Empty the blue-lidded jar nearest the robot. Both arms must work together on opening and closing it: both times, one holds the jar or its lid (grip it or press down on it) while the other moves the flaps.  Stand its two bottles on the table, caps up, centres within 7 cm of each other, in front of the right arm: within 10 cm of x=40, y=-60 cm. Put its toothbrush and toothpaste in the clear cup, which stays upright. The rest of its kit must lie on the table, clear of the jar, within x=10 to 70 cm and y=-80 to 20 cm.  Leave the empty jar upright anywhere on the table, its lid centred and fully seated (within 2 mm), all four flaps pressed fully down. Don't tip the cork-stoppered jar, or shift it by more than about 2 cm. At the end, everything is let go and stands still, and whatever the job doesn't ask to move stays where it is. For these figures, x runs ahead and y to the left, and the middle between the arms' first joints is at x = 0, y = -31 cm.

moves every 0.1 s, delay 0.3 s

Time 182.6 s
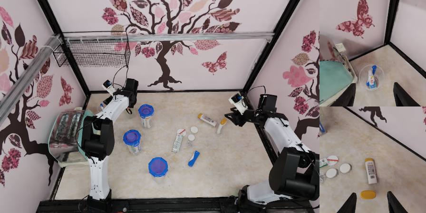C550 R585669386451562561571488569048 L425669407420541543548501588059

R500554508465500470500
R502550510469500471500
R504549508472500473500
R505549504474500476500
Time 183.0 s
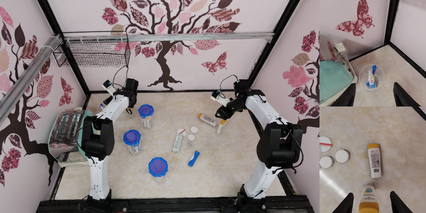C550 R579684394471590532567496574055 L425669407420541543548501588059

R506543500478500480500
R507536498482500483500
R508528496486500487500
R507522495488500490500
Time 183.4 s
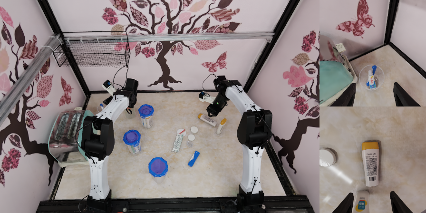C550 R575696403492599513564495577055 L425669407420541543548501588059

R508517492490501493500
R508514489491501494500
R508513487491501495500
R507513488492500496500
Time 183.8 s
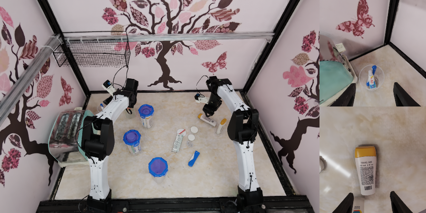C550 R574702407501600507563494578055 L425669407420541543548501588059

R506513490493500496500
R506514490493500496500
R505513491494500497500
R504509493495500498500
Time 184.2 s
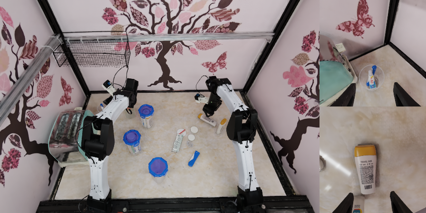C550 R574702406502600505563495578055 L425669407420541543548501588059

R502504496
R501501498
hold
R500498502
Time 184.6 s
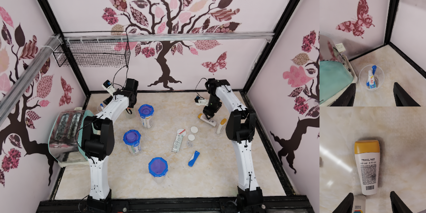C550 R575705404505600500563497578055 L425669407420541543548501588059

R500498502
R500499502
hold
hold
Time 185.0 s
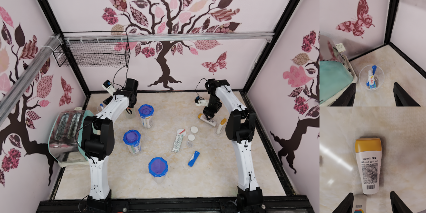C550 R576705404506600499563498578055 L425669407420541543548501588059

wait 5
R498511500498500499500
R496522501497499499500
R496529501495499499500
R495531500495499499500
R496524502497499499500
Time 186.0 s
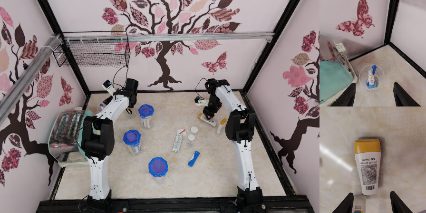C550 R576706404506600498563498578055 L425669407420541543548501588059

R497518501498499500500
R498512503
R498509503500500500500
R498508503
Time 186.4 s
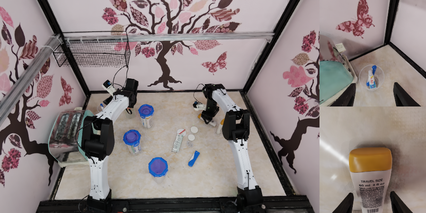C550 R575717403507599491562503578055 L425669407420541543548501588059

R498508503
R499508500
R499508499
R499508499
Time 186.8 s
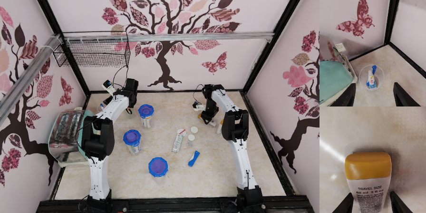C550 R575718404507599491562502578055 L425669407420541543548501588059

R498508499
R499508499
R499507499
R499507499
R499507499
R499507498499500500472
R499507498499500500472
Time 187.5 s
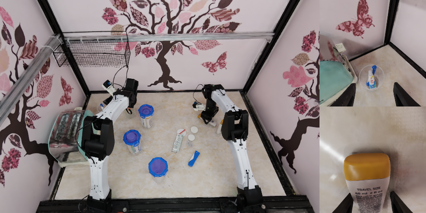C550 R575718404507599492562502578056 L425669407420541543548501588059

R498507497498500501484
R498507496498500501489
R498507496498500501489
R498507496498500501489
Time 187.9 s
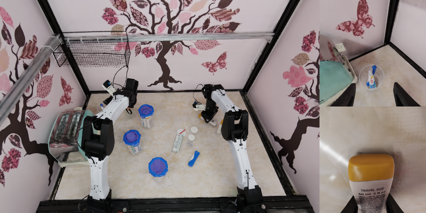C550 R575718405508599492562501578039 L425669407420541543548501588059

R498507495
R499507495
R498507495
R498507495
R498507495
R498507495
R498507495
R498507495
R498501496499500501490
R498496497
R498487497501500501490
R498479499503500502490
R494467494503500504490
R491454487502500507490
R488432494507501512490
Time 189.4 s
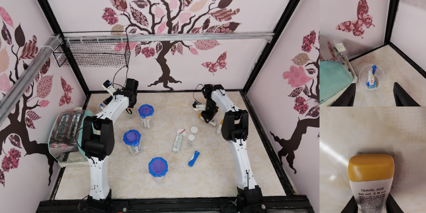C550 R575718405508599493562501578039 L425669407420541543548501588059

R487410504513501517490
R489393521523502522490
R491384532531501524490
R502392513530502525490
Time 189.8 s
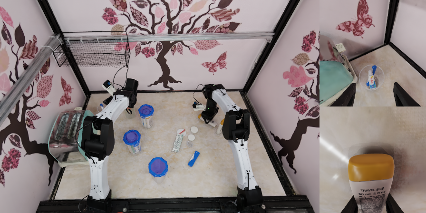C550 R573715402503600491562506578039 L425669407420541543548501588059

R508402492528501525490
R511413477528500526490
R511415482533500526490
R511422489537500526490
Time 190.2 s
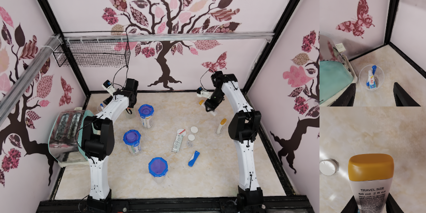C550 R572692407482598510565504576039 L425669407420541543548501588059

R511429489538500525490
R512438485537499525490
R512442482538499524490
R514444481540499523490
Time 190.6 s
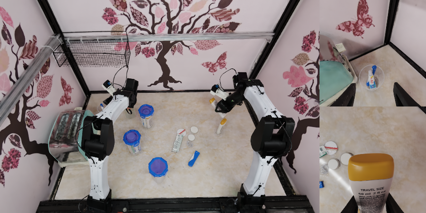C550 R579678396462588528568507573039 L425669407420541543548501588059

R515445479541499522490
R517444483544498519490
R520442487547499517490
R519451489549499513490
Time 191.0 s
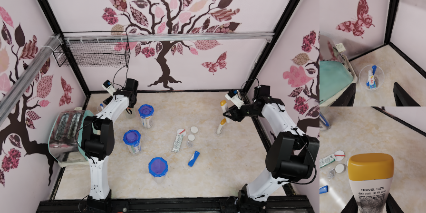C550 R587674386446569549572508569039 L425669407420541543548501588059

R517458488549498510490
R510483486542498507490
R505501485535497505490
R500516488527497503490
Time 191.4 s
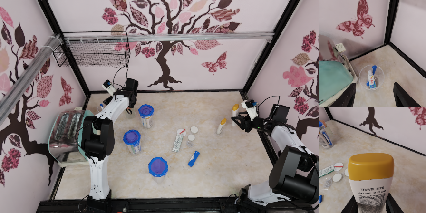C550 R595673379440539570577503564039 L425669407420541543548501588059

R500529492520497501490
R500522497517498498490
R501509503517498494490
R503494507518498491490
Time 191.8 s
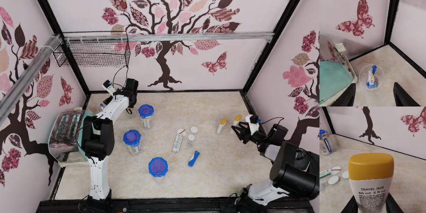C550 R597686373438519576578503562039 L425669407420541543548501588059

R502492507515498491490
R501491504512498493490
R500491503510498495490
R500487503509498495490
